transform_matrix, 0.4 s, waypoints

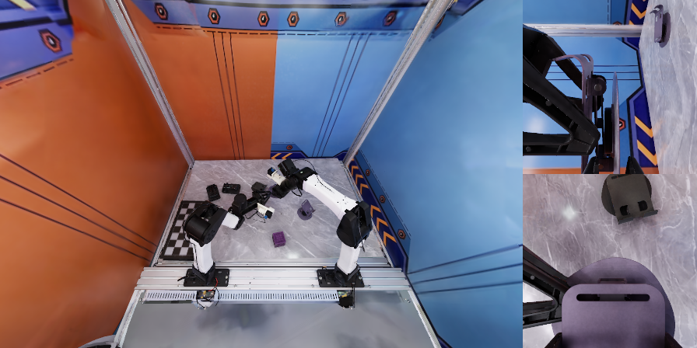R 374 -31 168, 30 34 -89, 73 -68 -1, 58. L 368 15 147, 57 -82 -2, -2 1 -100, 18. Camera -114 55 885, 64 0 -76, 0 -100 0
right matrix: 0.613 0.729 0.304 0.374 0.646 -0.684 0.339 -0.031 0.455 -0.011 -0.890 0.168; gripper: 0.058
left matrix: -0.824 -0.015 0.566 0.368 -0.566 0.011 -0.824 0.015 0.006 -1.000 -0.017 0.147; gripper: 0.018

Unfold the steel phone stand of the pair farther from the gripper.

right matrix: 0.608 0.732 0.309 0.373 0.646 -0.682 0.344 -0.030 0.463 -0.009 -0.886 0.181; gripper: 0.042
left matrix: -0.820 -0.011 0.572 0.367 -0.572 0.009 -0.820 0.014 0.004 -1.000 -0.014 0.147; gripper: 0.000
